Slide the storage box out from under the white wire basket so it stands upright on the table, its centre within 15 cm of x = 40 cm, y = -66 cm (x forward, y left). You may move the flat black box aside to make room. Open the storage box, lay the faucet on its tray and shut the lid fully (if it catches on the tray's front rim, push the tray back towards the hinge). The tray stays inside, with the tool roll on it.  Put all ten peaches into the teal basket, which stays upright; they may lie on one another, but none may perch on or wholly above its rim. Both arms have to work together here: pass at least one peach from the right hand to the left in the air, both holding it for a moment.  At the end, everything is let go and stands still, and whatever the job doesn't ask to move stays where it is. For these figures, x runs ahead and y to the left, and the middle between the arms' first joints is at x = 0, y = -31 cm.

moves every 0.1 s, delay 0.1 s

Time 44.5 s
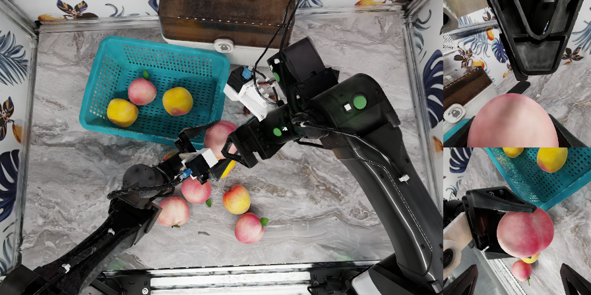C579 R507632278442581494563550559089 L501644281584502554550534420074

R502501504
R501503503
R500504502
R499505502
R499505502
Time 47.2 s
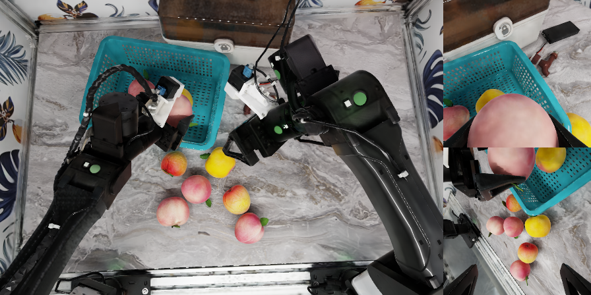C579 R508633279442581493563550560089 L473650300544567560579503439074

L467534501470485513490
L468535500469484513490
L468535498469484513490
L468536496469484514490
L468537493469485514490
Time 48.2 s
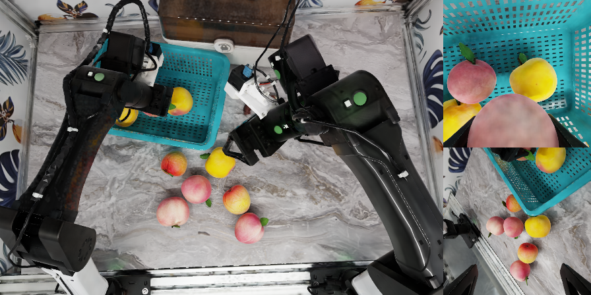C579 R508633279442581494563550560089 L456669311510597523595498470074

L485551479485494506490
L487555479488496505490
L490548480490497504490
L492534487492497503490
L494519493495498503490
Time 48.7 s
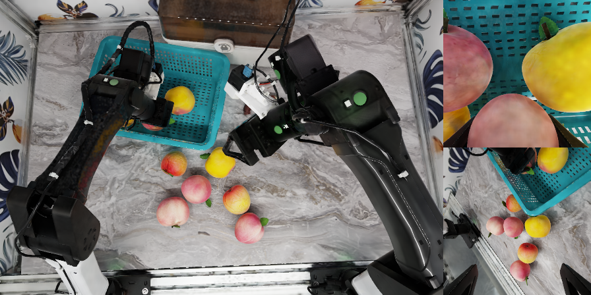C579 R508633279442581494563550560089 L453683306505599512597498474074

R509506507503499500500 L494513493495498503514
R518513514506497501500 L494513491494498503509
R527519520509496502500 L494503489493498503508
R530519524512495504500 L493492488493498503500
R527516525514493505500 L494480489494499503500
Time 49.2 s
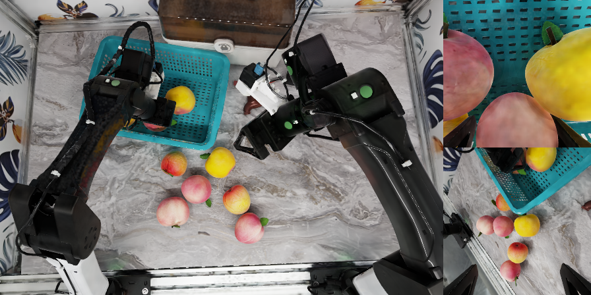C579 R515639284443582496564547561089 L453684307505599513597499475083

R515507518512493506500 L495482490494499502500
R514506518513492506500 L495475487494499502500
R516509518513492506500 L496469483494499502500
R521514520513491506500 L496460481495499501500
R517509517511493506500 L496466482495499501500
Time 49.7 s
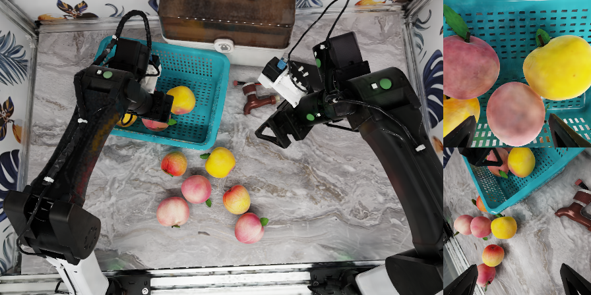C579 R525647292440580503559541570089 L453675308504599513597499475083

R516509518511493506500 L501468472497500500500
R516514519511492506500 L505468463499501499500
R520520521511491506500 L508467455500502498500
R515518517508493505500 L509473464500502498500
R516523518507493505500 L512482463501502497500
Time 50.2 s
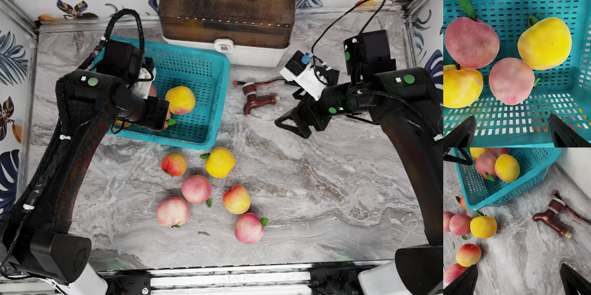C579 R536650301436576512553532578089 L453664299505599514597499475083

R516526518507492505500 L513492459500502496500
R520530521508492506500 L515496450500502495500
R515526517505493505500 L514492464502502495500
R516526517506493505500 L516490468504502494510
R516524518507492506500 L516494467505501494510
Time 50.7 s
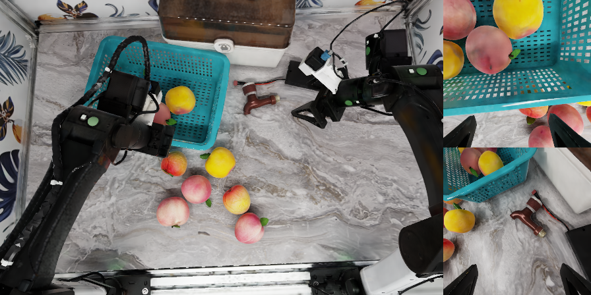C579 R546658309434573517549525584089 L458661285509598516596496472085

R520525522509492507500 L517499457504502494506
R515519518507494506500 L514498466503502495500
R517518520509494506500 L515498469504501495500
R516516521510493506500 L515501468504501494500
R520519526512492507500 L516507458503502495500
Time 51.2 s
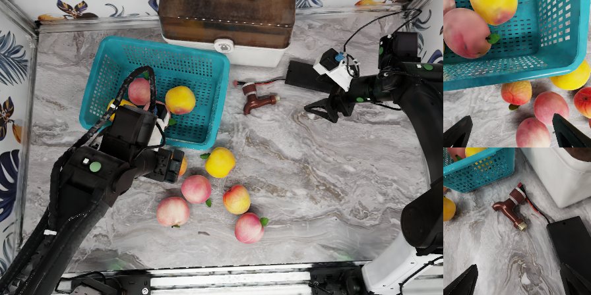C579 R555667316430569519543519588089 L464660273515596522595493468092

R515518519508493506500 L512503467502501496500
R517520518507494506500 L513504471504500495500
R516519518508493506500 L513508471504500495500
R517519519508493507500 L513513466503501495500
R514520514506493507500 L511509471503500496500
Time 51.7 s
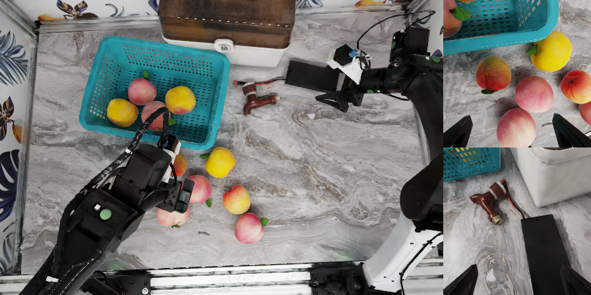C579 R564673326427564525537507593089 L470663259521594526593489464092

R511518508503495507500 L509510485503499497500
R505513504502495506500 L507513493503498498500
R500510502501496506500 L505516497
R499509502500497506500 L504515497
R499510500498497506500 L504512498
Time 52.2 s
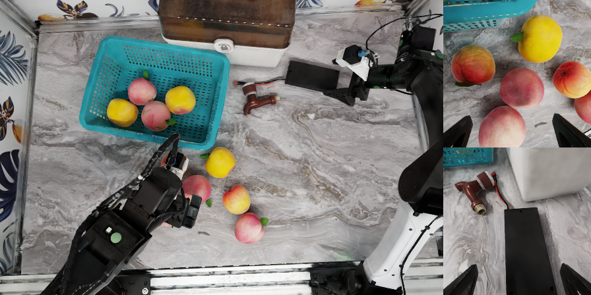C579 R570677331425560527533499594089 L474668253525592529592486463092

R500510500497498506500 L503512498
R500511499497498506500 L501514497
R499511498497498506500 L501516496499500502500
R498511499497498506500 L500516495
R497510498496499506500 L500513495
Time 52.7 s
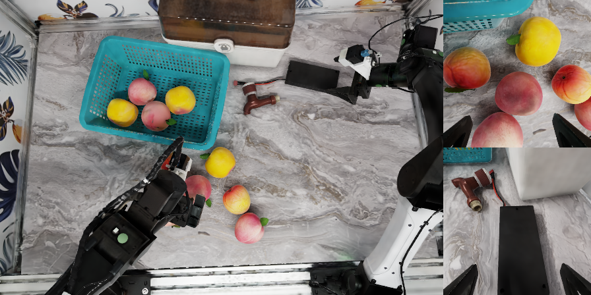C579 R572679333424559527531496595089 L476670254527591531592485463092

R496509497495499506500 L499510496
R495508495495500506500 L498508496
R495507496495500506500 L497508495
R495508495495500506500 L496509495498500503500
R495508495495500506500 L496509494498500503500
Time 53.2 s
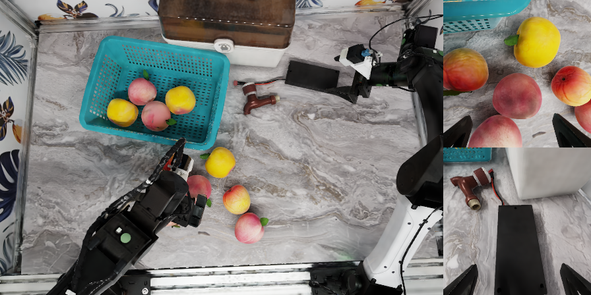C579 R572679334424559527530496595089 L477671254527591531592485463092

R496508495495500505500 L496507495
R497507496496500504500 L498504497
R498503498498500502500 L498502499
L498501499
R500497501 L499501499
